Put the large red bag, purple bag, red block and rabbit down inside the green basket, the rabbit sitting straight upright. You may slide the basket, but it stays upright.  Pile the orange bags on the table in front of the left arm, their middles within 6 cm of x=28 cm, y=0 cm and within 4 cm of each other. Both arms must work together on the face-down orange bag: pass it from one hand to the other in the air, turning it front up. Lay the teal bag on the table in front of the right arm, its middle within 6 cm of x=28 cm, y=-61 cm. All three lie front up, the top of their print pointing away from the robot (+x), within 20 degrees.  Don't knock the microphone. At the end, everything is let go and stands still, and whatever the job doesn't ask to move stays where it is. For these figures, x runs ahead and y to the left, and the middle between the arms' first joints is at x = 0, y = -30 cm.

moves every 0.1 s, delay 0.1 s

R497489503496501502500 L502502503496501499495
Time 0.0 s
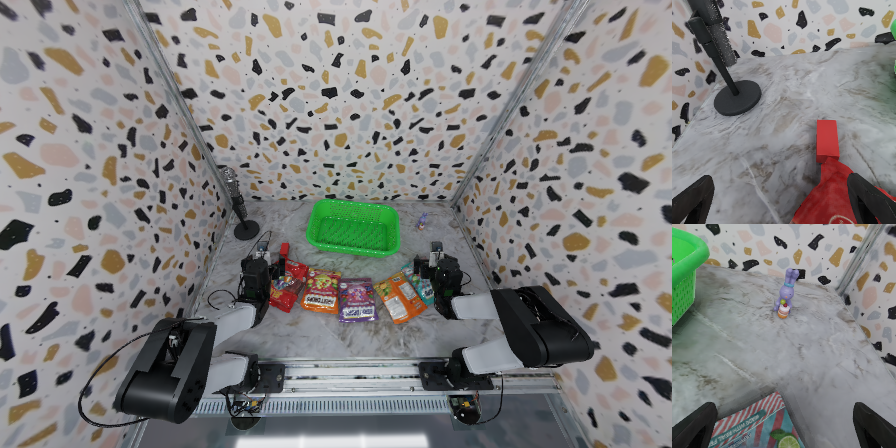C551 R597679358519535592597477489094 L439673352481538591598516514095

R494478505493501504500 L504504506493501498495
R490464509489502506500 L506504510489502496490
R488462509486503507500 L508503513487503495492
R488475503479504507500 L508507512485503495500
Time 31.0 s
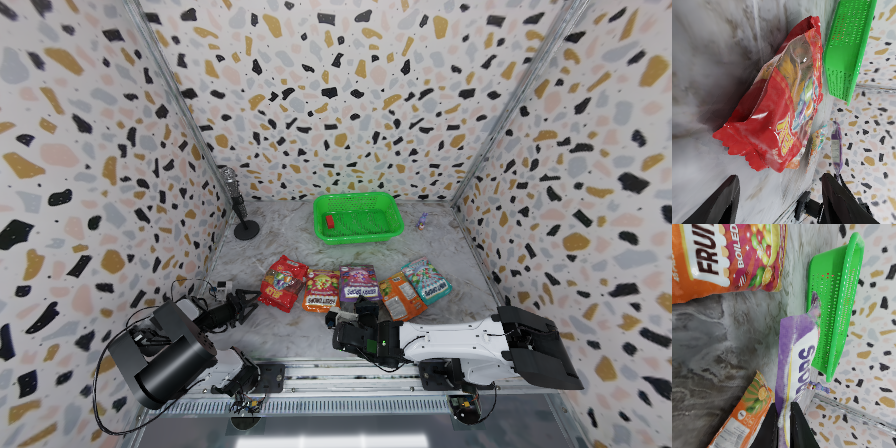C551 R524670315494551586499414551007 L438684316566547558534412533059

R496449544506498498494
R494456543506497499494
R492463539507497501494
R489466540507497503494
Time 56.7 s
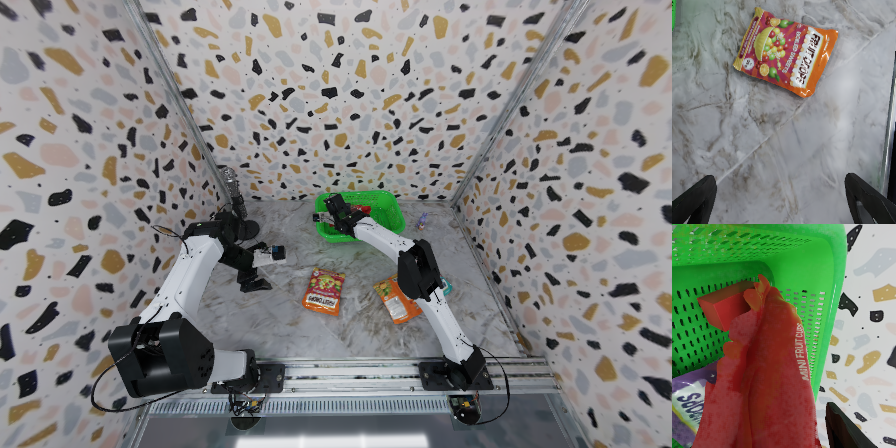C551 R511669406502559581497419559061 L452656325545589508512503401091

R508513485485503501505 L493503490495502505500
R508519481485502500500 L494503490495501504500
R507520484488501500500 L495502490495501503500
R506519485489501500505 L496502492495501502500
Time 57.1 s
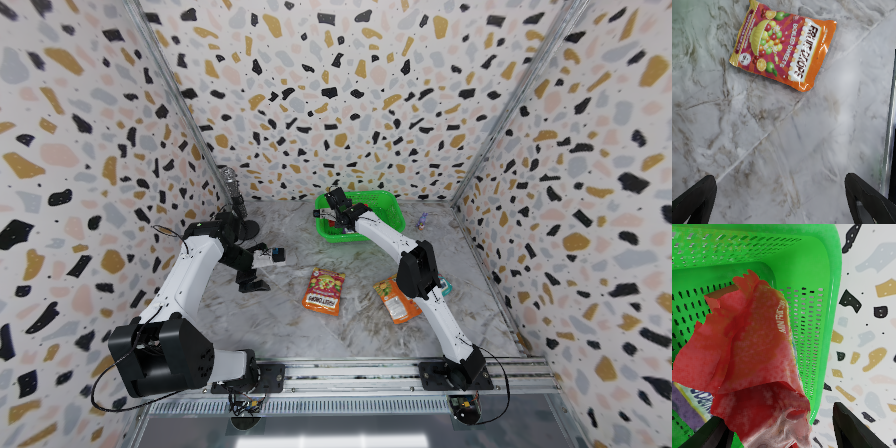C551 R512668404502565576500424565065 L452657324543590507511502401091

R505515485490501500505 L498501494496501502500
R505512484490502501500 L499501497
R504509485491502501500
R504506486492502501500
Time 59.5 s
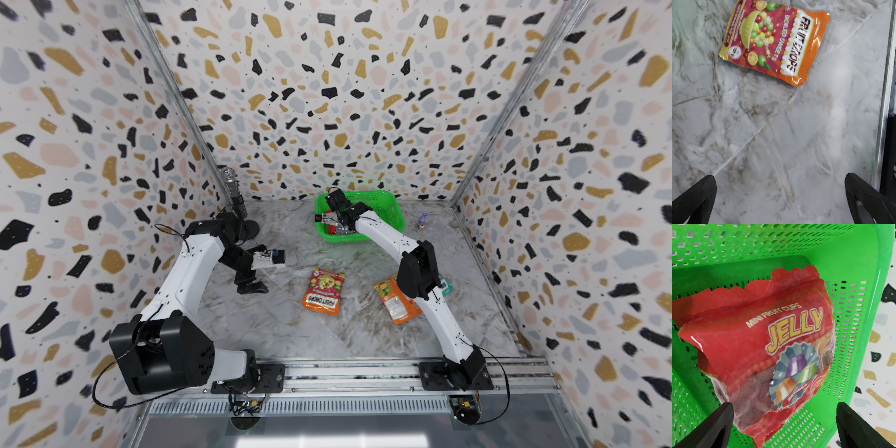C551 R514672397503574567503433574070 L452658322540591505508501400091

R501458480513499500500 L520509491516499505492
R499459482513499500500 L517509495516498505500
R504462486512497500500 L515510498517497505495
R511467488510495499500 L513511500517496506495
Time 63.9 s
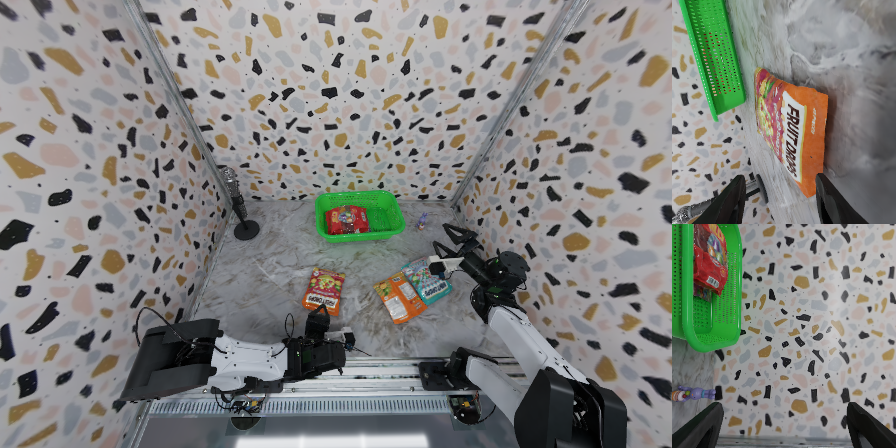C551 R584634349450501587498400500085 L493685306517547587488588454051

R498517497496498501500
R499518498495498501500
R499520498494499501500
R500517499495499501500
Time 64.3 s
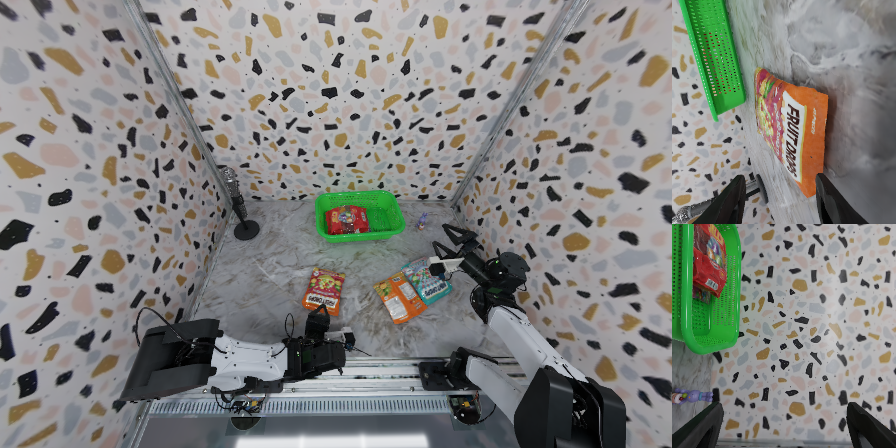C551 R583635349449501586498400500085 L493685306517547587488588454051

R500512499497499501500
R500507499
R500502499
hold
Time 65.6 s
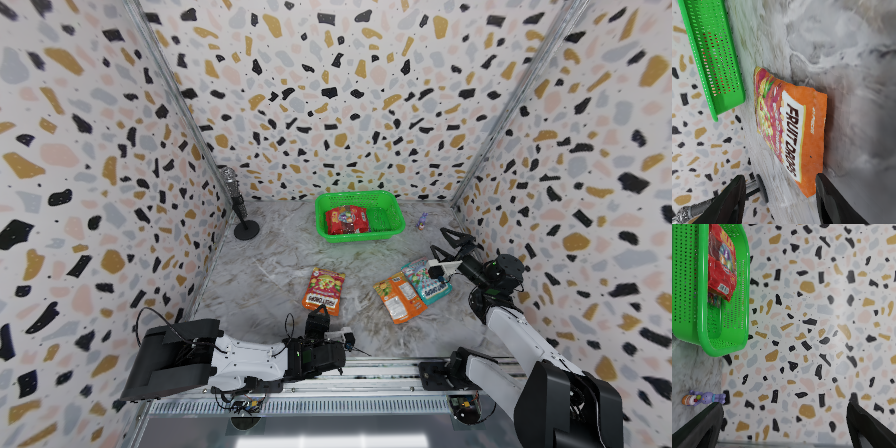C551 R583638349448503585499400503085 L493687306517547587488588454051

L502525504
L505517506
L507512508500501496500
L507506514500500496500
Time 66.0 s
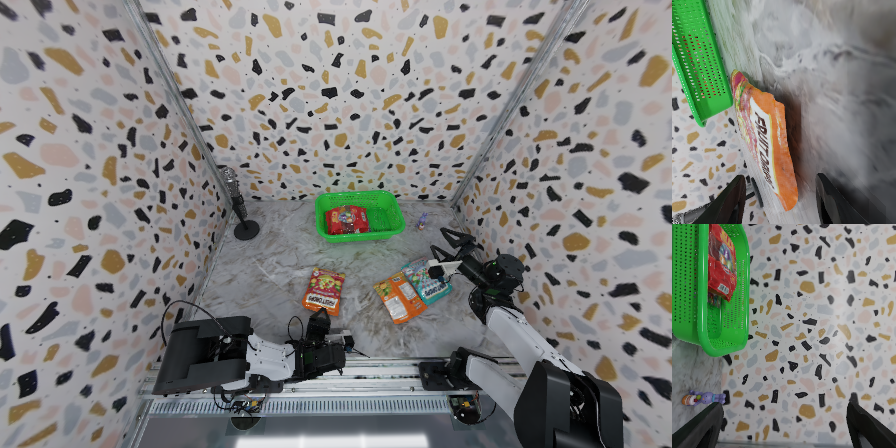C551 R583638349448503585499400503085 L493693307516548586486588454050

L505505517
L504505519
L505505518499503502500
L505505512499503502500
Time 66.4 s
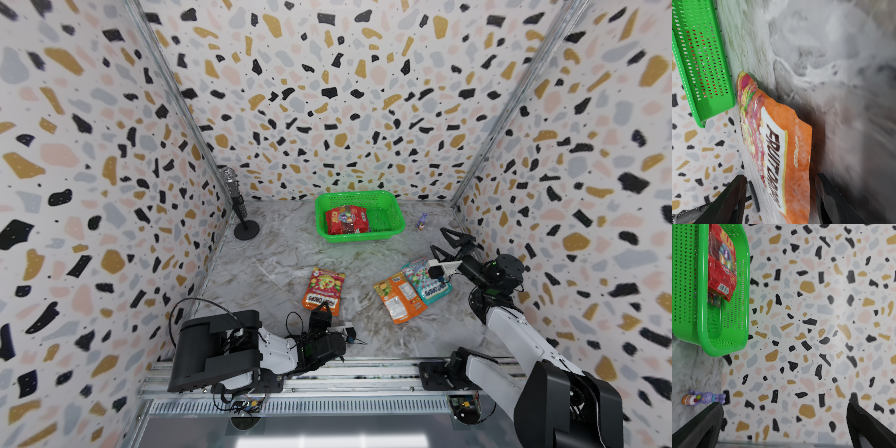C551 R583638349448503585499400503085 L495694313516547587490588454050

L505503510499503502491
L504501509499503502491
L504494510499502501474
L505487509500501500478
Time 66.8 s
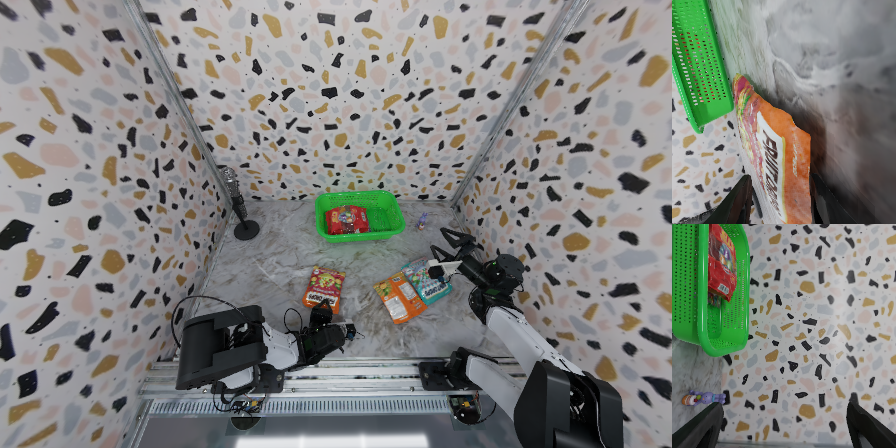C551 R583638349448503585499400503085 L495695315517549586486587453032

L506486507501501499468
L505489505501501498479
L502497503500500500491
L500503501499501502494
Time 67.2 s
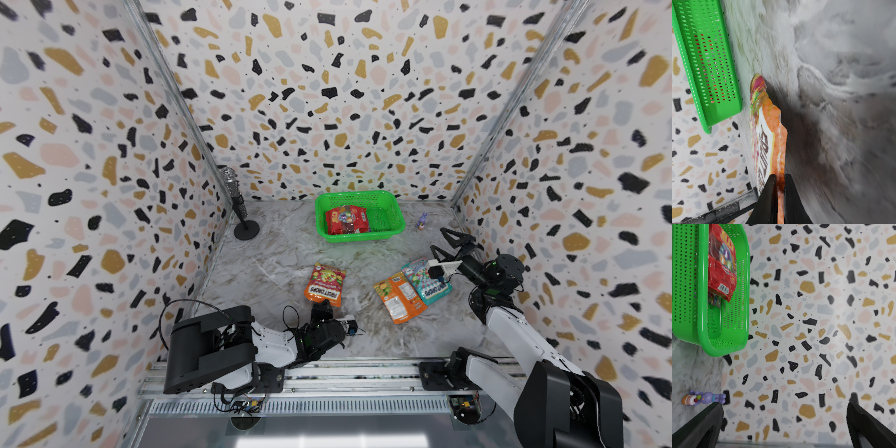C551 R583638349448503585499400503085 L496690317518547586490588454007

L500503501499501503494
L500504501499501503494
L500504501499501502494
L500504500
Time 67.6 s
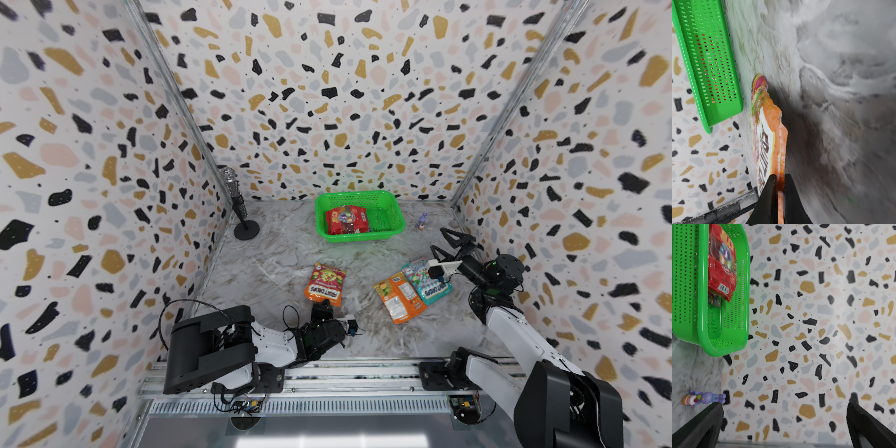C551 R583638348448503585499400503085 L496690317518547587489588454007

L499504500
L499504500
L499504499
L499504499
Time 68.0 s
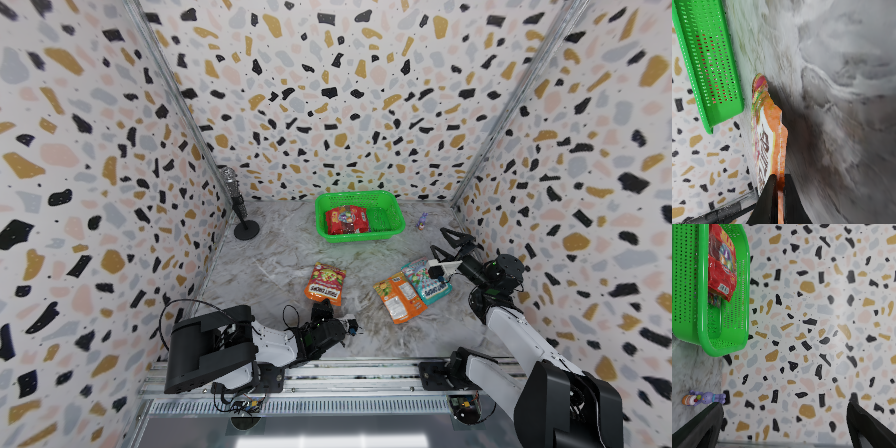C551 R583638348448503585499400503085 L496690317518547587489589455007

L498504499
L498504498
L498504498
L498504498
L498504498
L498503498
L498504498
R500500500488501519500 L498493498496499501494
R500500500476502539500 L499482498493498501494
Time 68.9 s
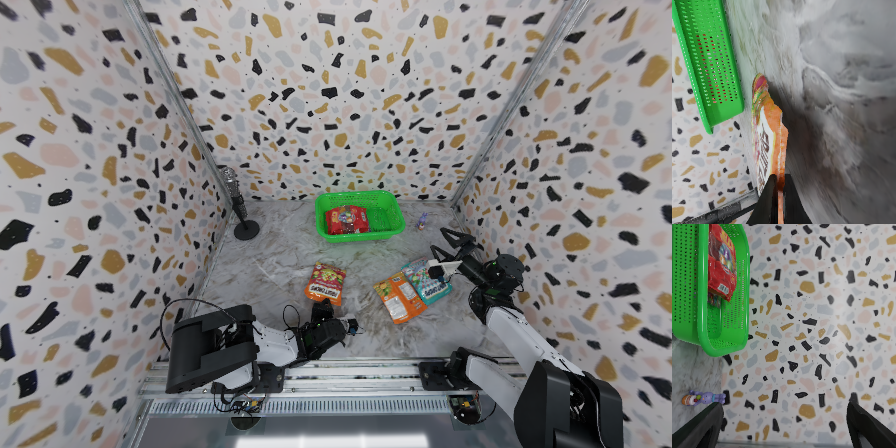C551 R583638348448503585500400504085 L497690317518547587490589455007

R500500500470502549500 L496468498489496500494
R500501501468502553500 L491460498488494499494
R500502501470502549500 L489458499489493498495
R500502501470501548500 L483460498489492499500
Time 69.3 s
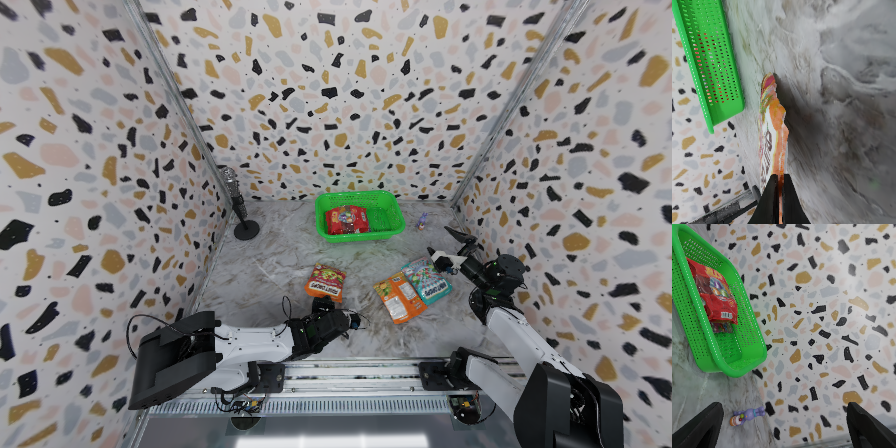C551 R583638348448502585545416530085 L496681317516558580489581443005

R500502501471502547500 L480455501490491498500
R499502501471501547500 L479448503492490496500
R500502501478501535500 L486454505497491495496
R500502501478501536500 L486452505498491493496
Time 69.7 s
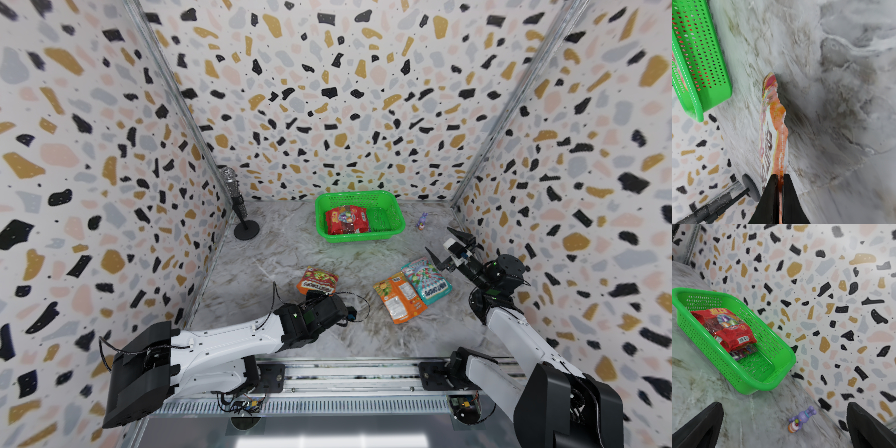C551 R584638348448502586572447545085 L491673316509570571489572431005

R499501501476501538500 L483451506498491493496
R499501501474501542500 L480442509498490492496
R500501501472502546500 L477438511499489490496
R500500501471502548500 L474442510498490491496
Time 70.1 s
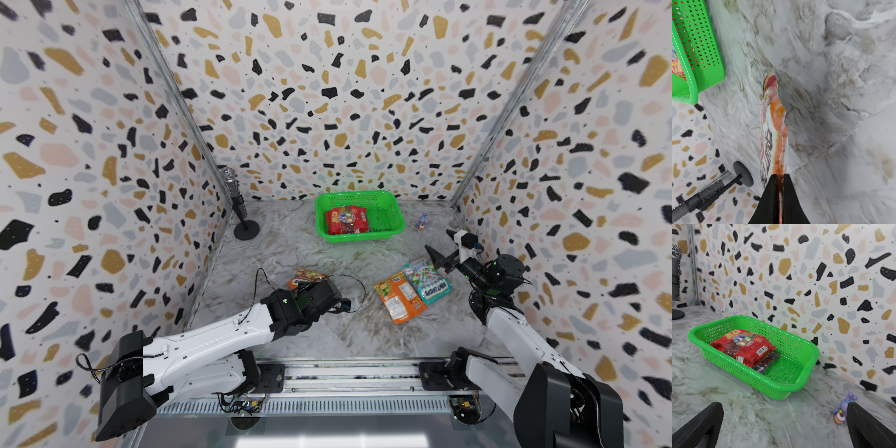C551 R584638348449503586585492551085 L484662316504578562495562422005

R500500501472502547500 L471450508497491492496
R500500501472502547500 L468455506497492494496
R500500501471502547500 L466457507497493494496
R500500501472502546500 L465458507498494494496
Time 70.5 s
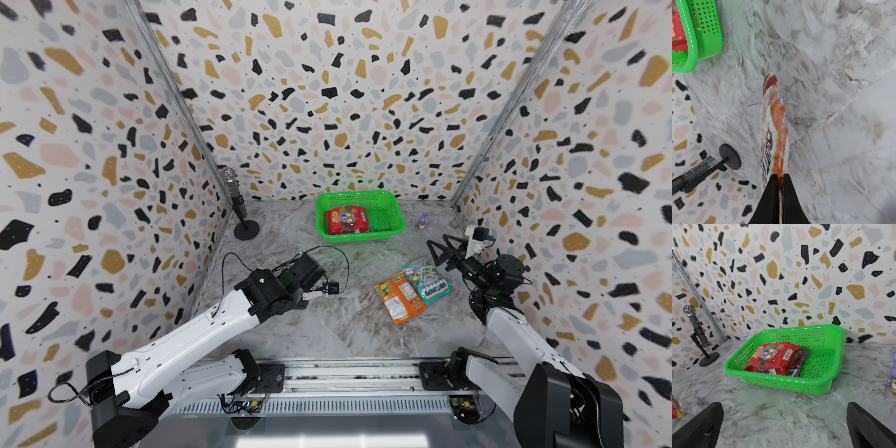C551 R584639348449503586580538546085 L475654317501585552504552415005

R500499501472502546500 L463461508499495494496
R500498501473502546500 L462464508500496495496
R500498501473502546500 L461466508500497495496
R500497501481501534500 L476471508503499496496
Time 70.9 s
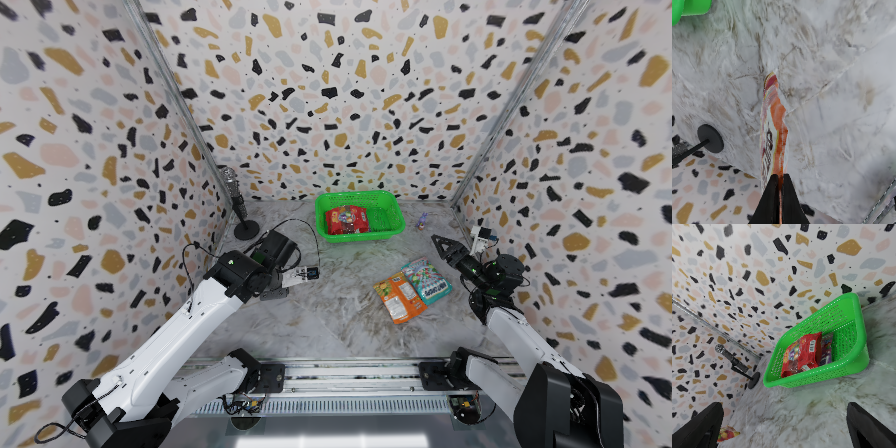C551 R584639348449504586550583525085 L459647318499592539516539409005

R500497501480501535500 L476475509503500497496
R500497501478501538500 L472479510501500498496
R500497501477502540500 L464479513500497498496
R500497501483501529500 L462485514500497499496
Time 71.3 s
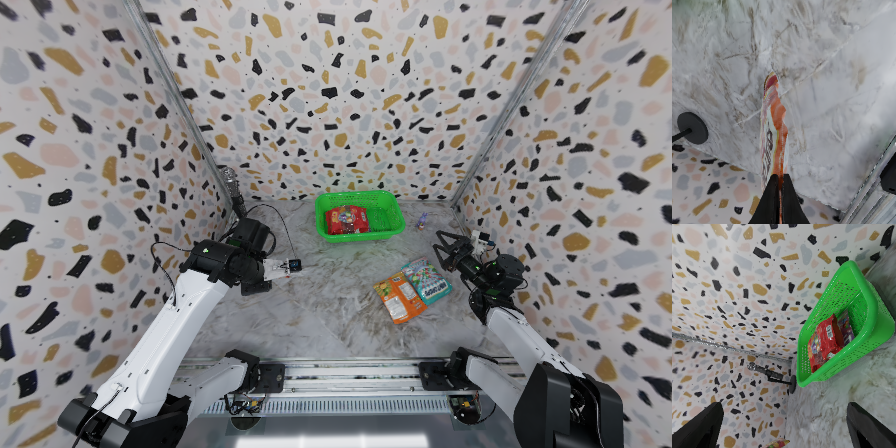C551 R583640348449505586517599505085 L449645318500595530522529407005

R500497501490501518500 L464493512499498500496
R500497501495500509500 L468498511500499500496
R500497501498500504500 L470505511500499501496
R500497501 L472511513501499501496
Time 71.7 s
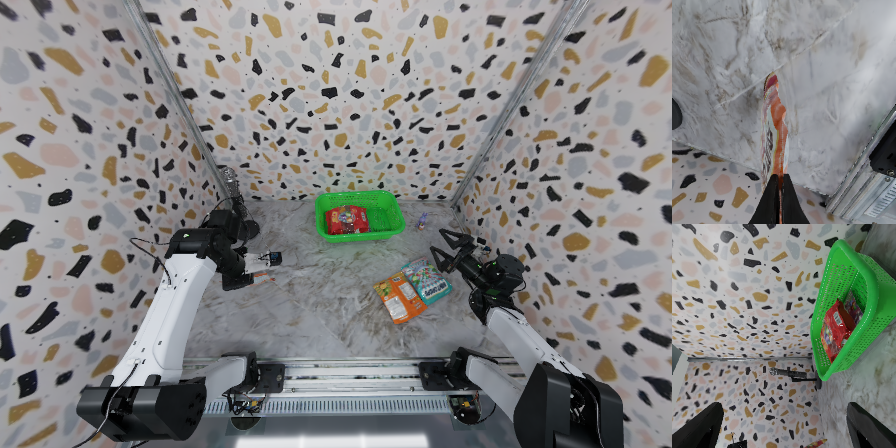C551 R583640348449505586502600495085 L439648318502598519528518406005

R500496502 L471518513500498502496
R500496502 L478514513502499503496
R500496502 L486503514505478500496
R500496501 L492493515508457497496
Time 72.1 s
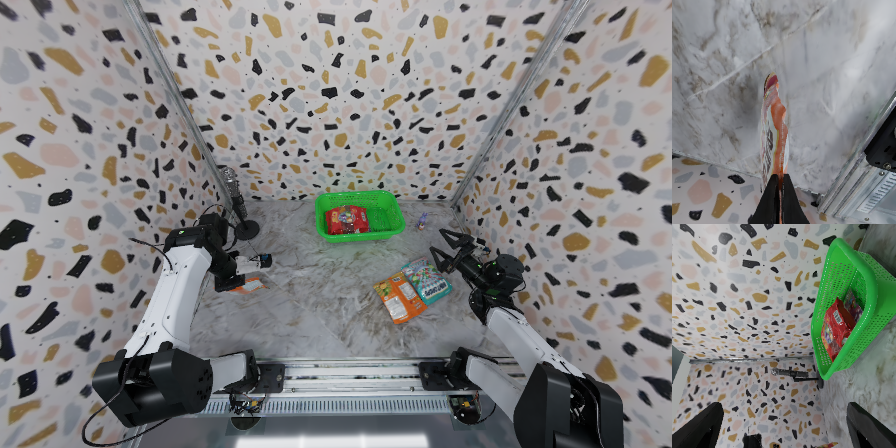C551 R583640348449505586500600494085 L432656318504599509534507406004

R500496501 L493490514508437494496
R500496501 L493490513507426492496
R500497501 L493490513507420491496
L493490513506418491496
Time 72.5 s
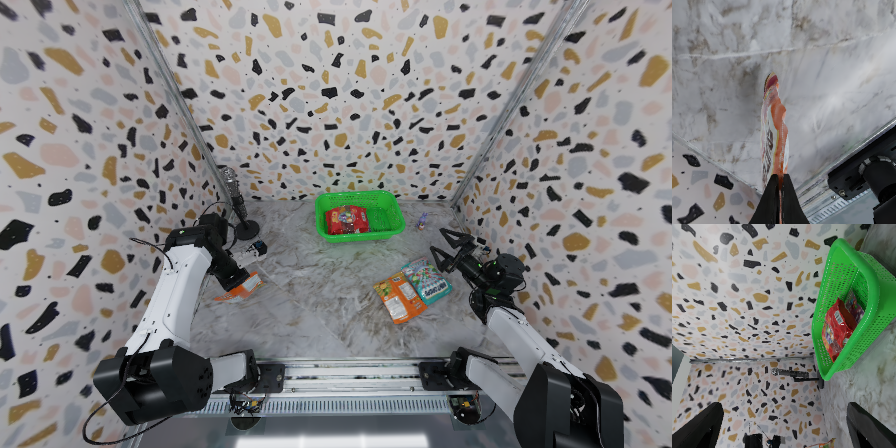C551 R583639348449505586500600495085 L432656319505599510576502435004

L493490512506416491496
L493490512506416491496
L492490512506415491496
L492490512506415491496
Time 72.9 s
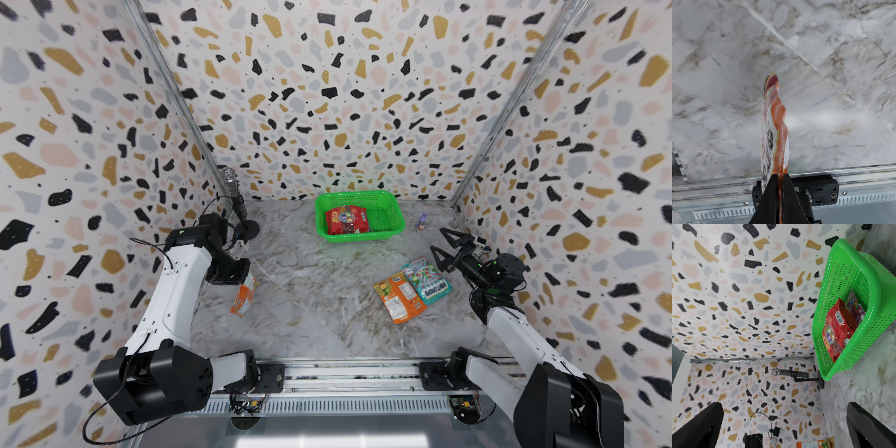C551 R583639348449505586500600495085 L432656319506599509600493506004

L492490512506415491496
L492490512506415491496
L491490512505415491496
L491490512505415491496
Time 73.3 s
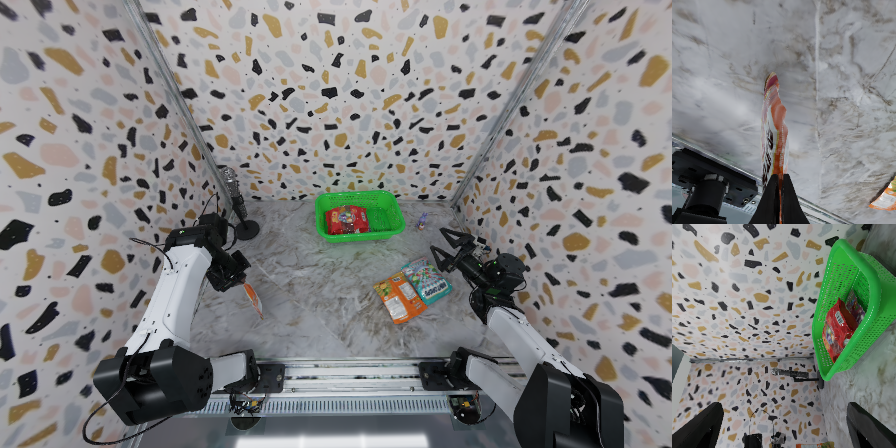C551 R583639348449505586501600495085 L433656319508599510565487575004

L491498514498437498496
L491506517491460503496
L491512520486479507496
L491513519483489509496
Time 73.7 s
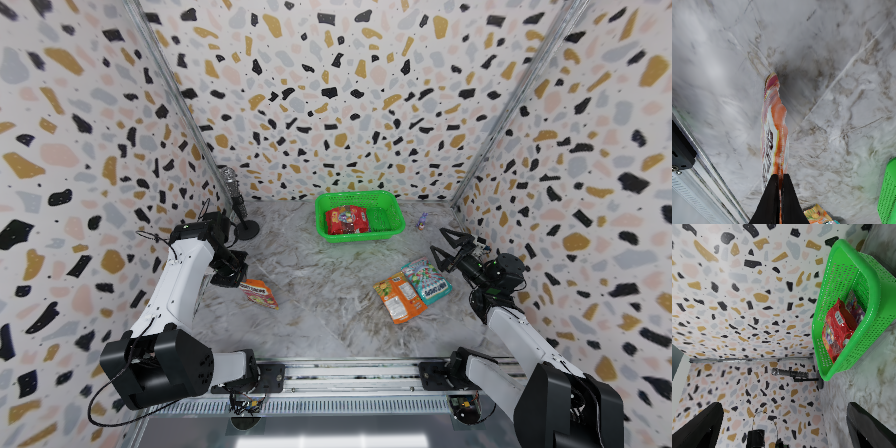C551 R583639349449505586501600495085 L432659321509600503514496599004

L491512512487494510496
L491513505490496510496
L490512500494497509514
L490511498495498509505
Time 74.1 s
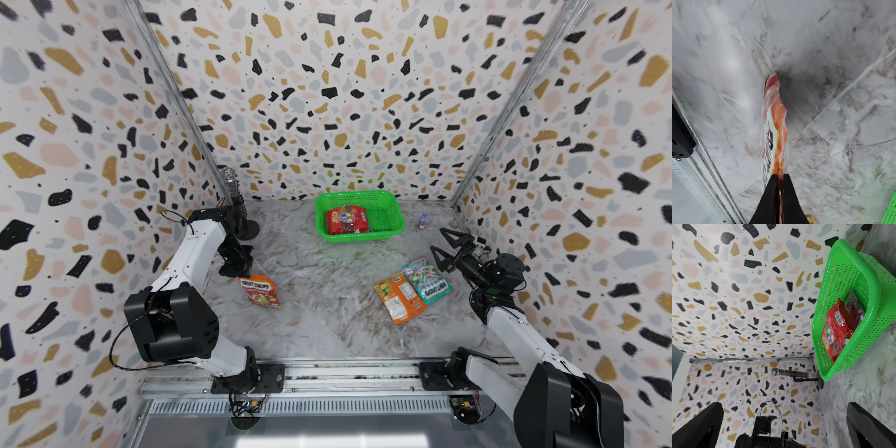C551 R583639349449505586501600495085 L433662326508599490509509599005

L489510498496498509500
L489502500500499509500
L489499500501499509500
L489499501501499509500
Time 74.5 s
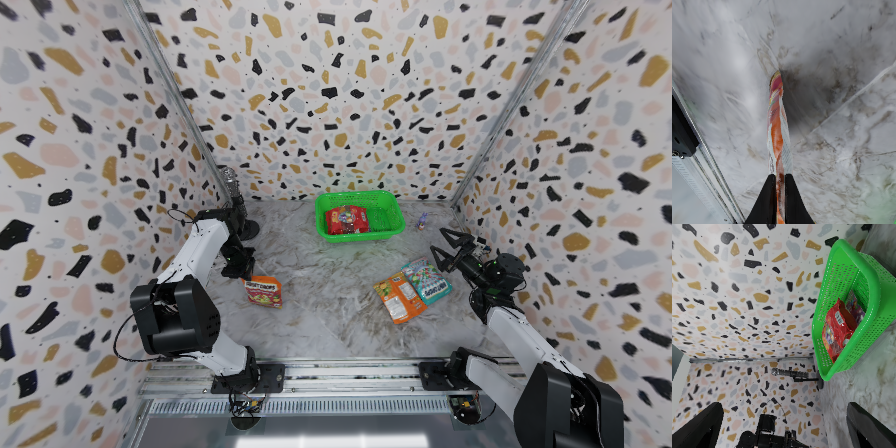C551 R583639349449505586501600495085 L433665325508599485508515599008

L489499501502500508500
L490504495501500507516
L491510489500501506516
L494515497498500504521
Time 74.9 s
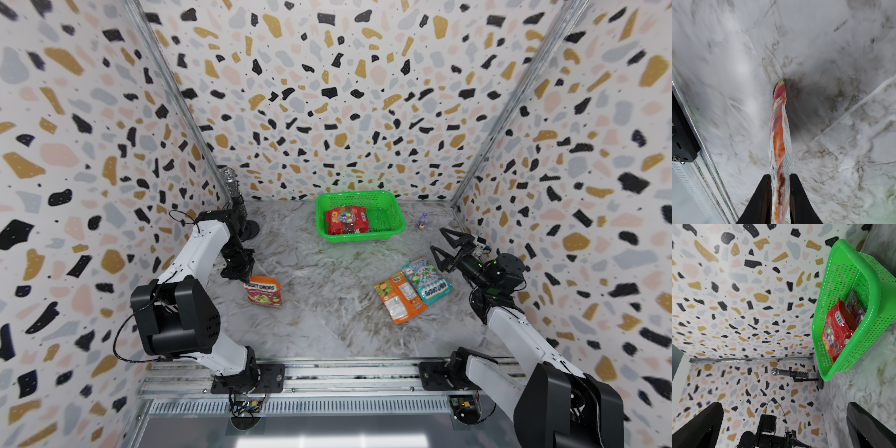C551 R583639349449505586501600495085 L431667323503599483507517598019

L498516511498500502512
L500518525498500501520
L501524530495500501515
L502526534495500500526
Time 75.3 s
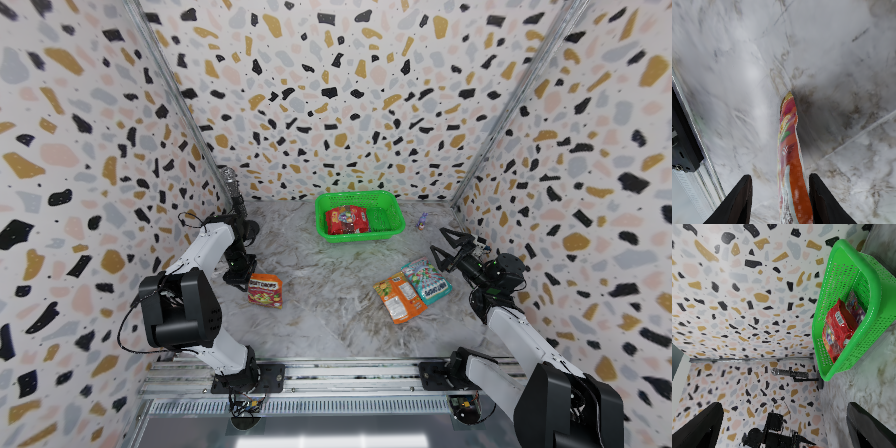C551 R583639349449505586501600495085 L430675325500597475506525597049

L502527534494500500518
L502530530493500500525
L503533526492500500516
L504530520493500500516
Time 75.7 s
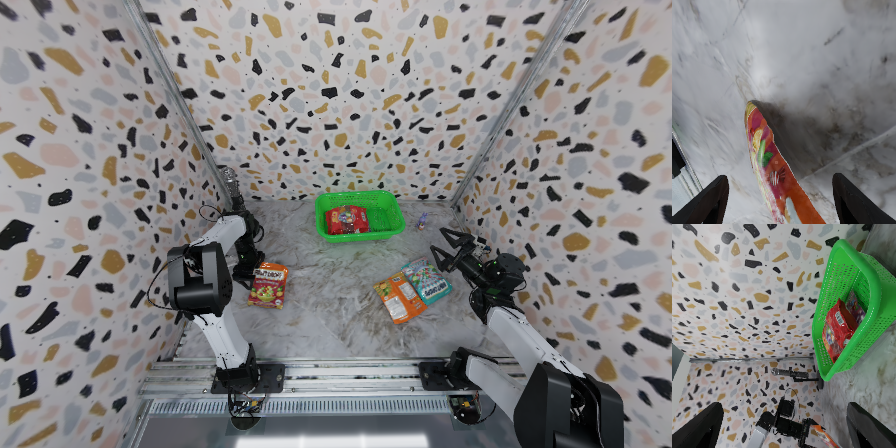C551 R583639349449505586501600495085 L430686333499594465506535594082

L503527518495500500508
L503513521501500499500
L503501525506500499500
L503485522514500498500
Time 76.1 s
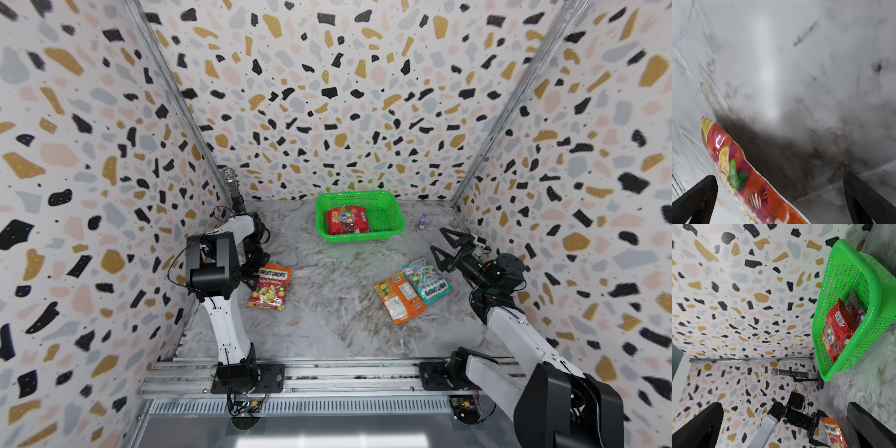C551 R583639349449505586501600495085 L431693337499592461506539592090

L504475517520500498500
L505468512523500497500
L505463511524501497500
L505467513522501496500
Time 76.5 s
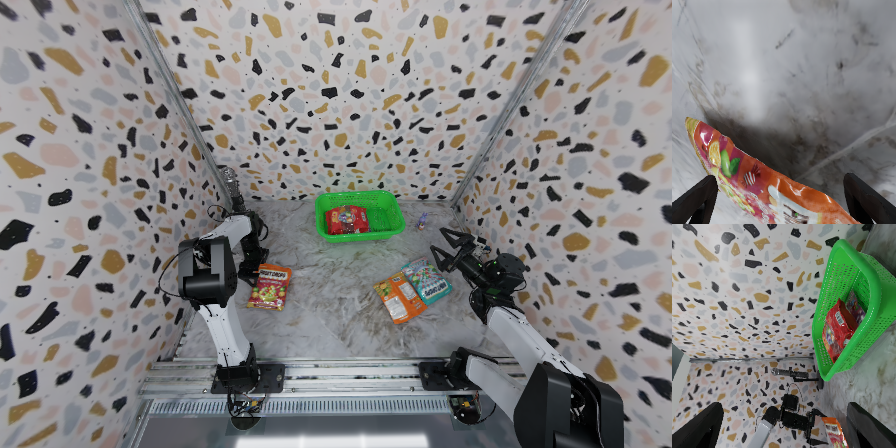C551 R583639349449505586501600495085 L431686340498598479505521598090

L505481510515501496500
L505486509512502496500
L505487509511502496500
L504485509512502496500
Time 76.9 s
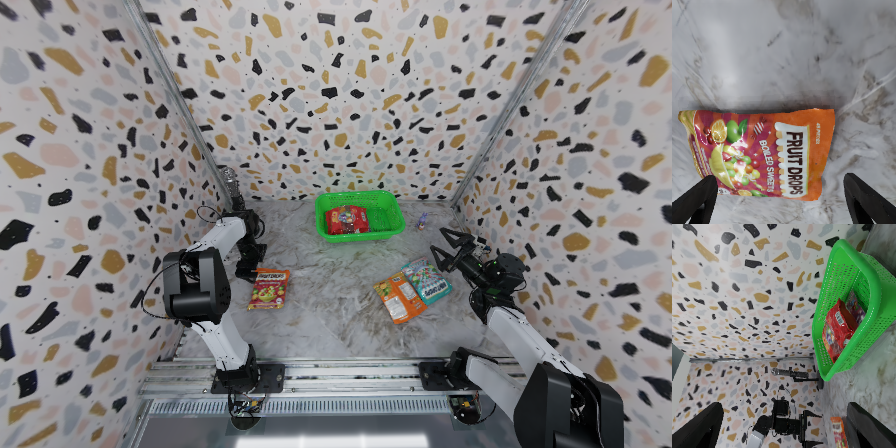C551 R583639349449505586501600495085 L431682340498599489505511599090

L504482510513502496500
L503482510513502496500
L502483510512501496500
L502484509511501496500
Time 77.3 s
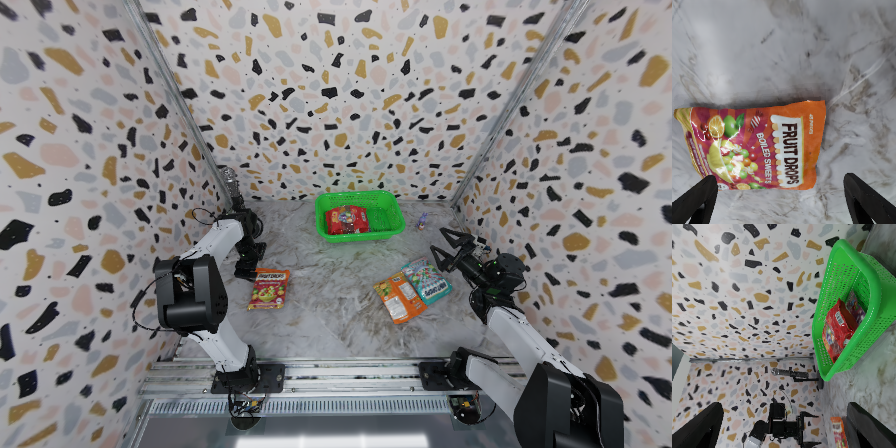C551 R583639349449505586501600495085 L432679341499600497506503600090

L502487509509501497500
L502490508507502497500
L502492508506502497500
L502493507505502497500
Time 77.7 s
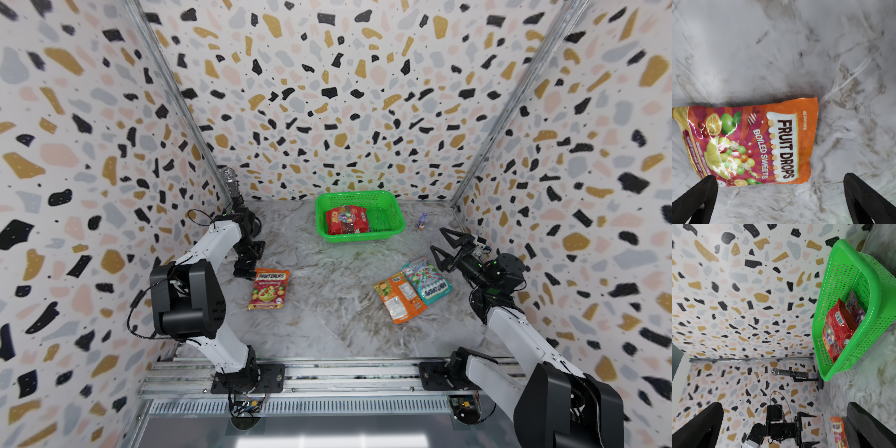C551 R583639349449505586501600495085 L432677341499600500506500600090

L502493507505501497500
L502493507505501497500
L502493507505501497500
L501494505504501498500
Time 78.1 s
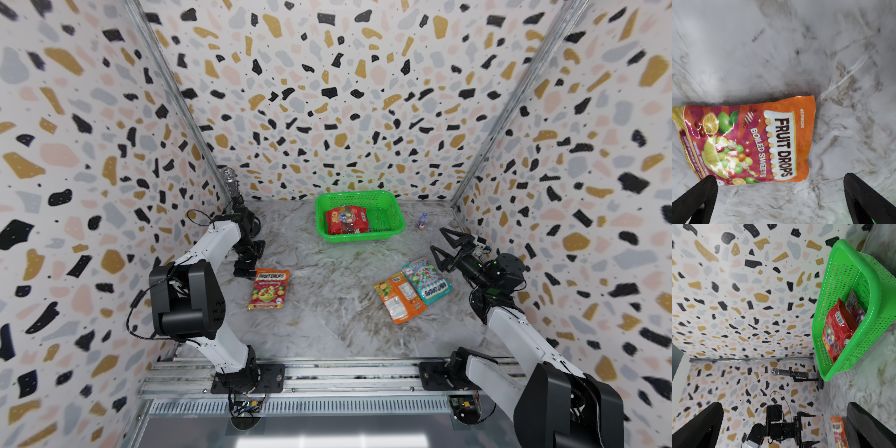C551 R583639349449505586501600495085 L432677342501600503506497600090

L501496504
L500498502
hold
hold
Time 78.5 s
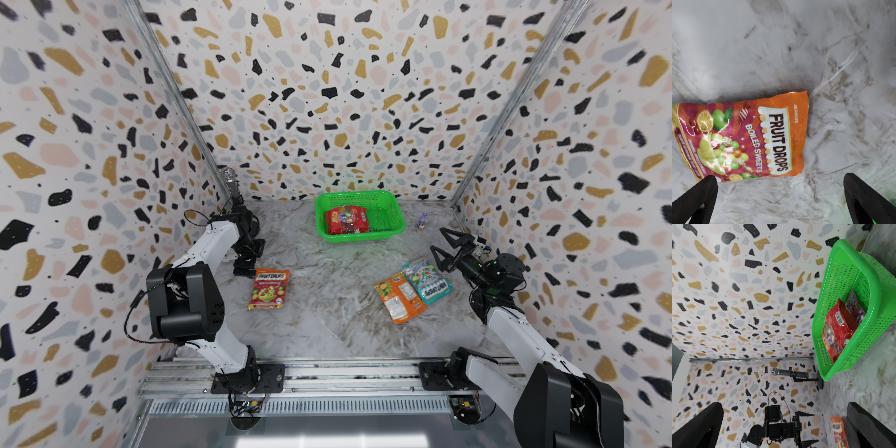C551 R583639349449505586501600495085 L432676343502600505507495600090

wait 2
L511500499503503498500
L523500496506505497500
L537501492509509494494
L546502490510511493494
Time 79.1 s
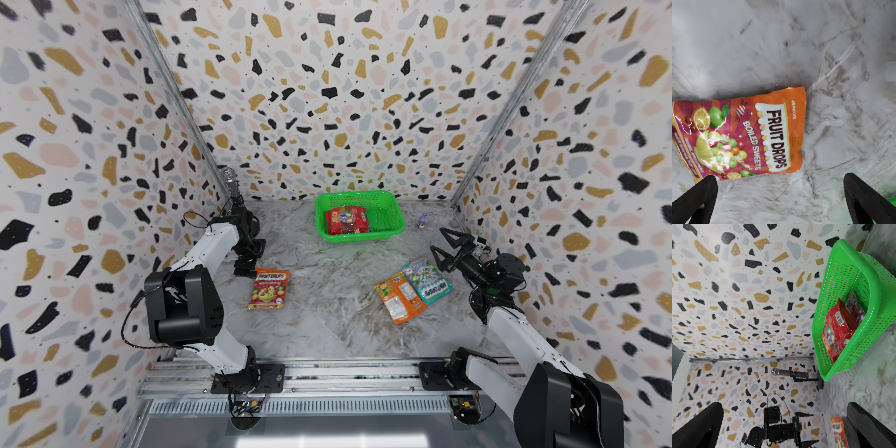C551 R583639349449505586501600495085 L435675342504600508509491599089

L548503492511511492500
L548504494511511491495
L548505494511510491495
L548504495511510491500
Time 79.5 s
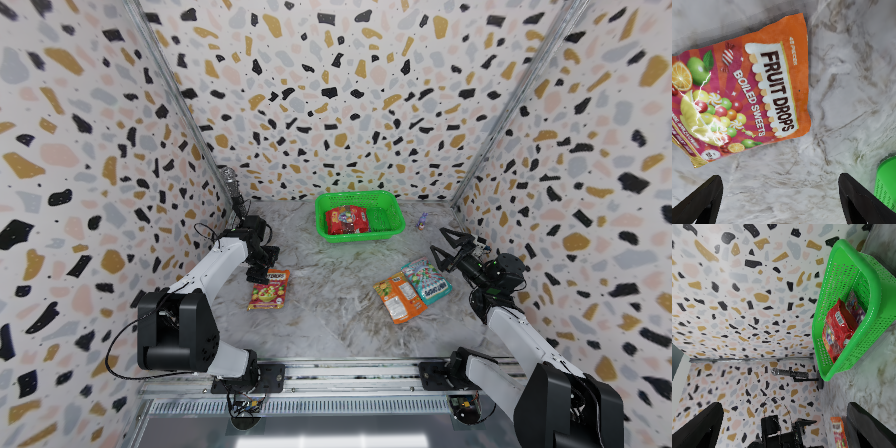C551 R583639349449505586501600495085 L450675337514597518522479595080

L549504495512510490495
L549503495512510490495
L548503496512509490500
L548502496512509490495
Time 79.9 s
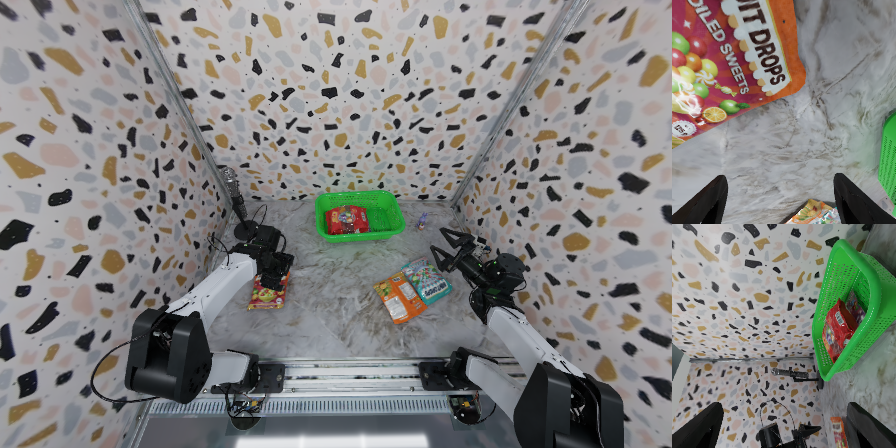C551 R583639349449505586501600495085 L464676333524593527532466589076

L549501496513509490495
L548501496512509490500
L549500497513509489500
L549500497513509489500
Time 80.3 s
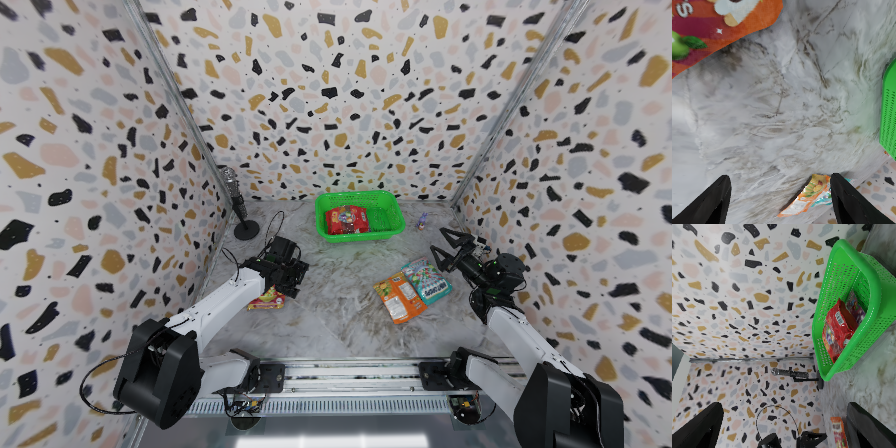C551 R583639349449505586501600495085 L476677330534588533538456581071

L549499497513509489500
L550497497513509489491
L550496498514509489491
L549497497514508489500
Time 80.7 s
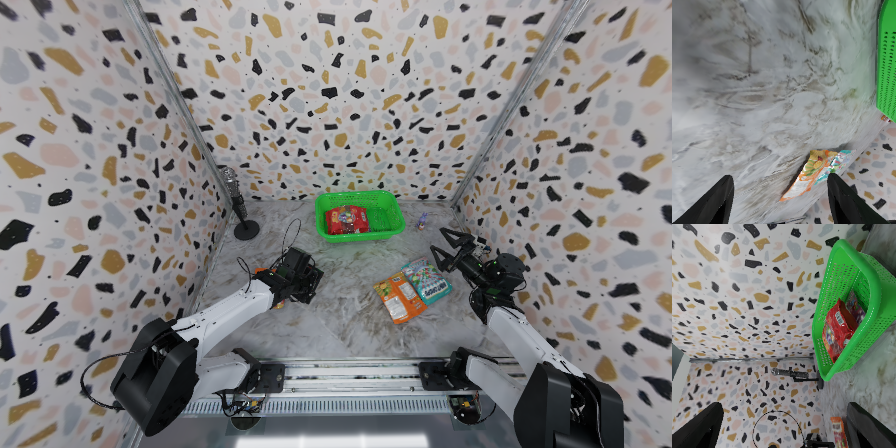C551 R583639349449505586501600495085 L493678327547580537544442569063

L548497497514508489500
L548498498514508489500
L548499499513508489500
L548500498513508489491
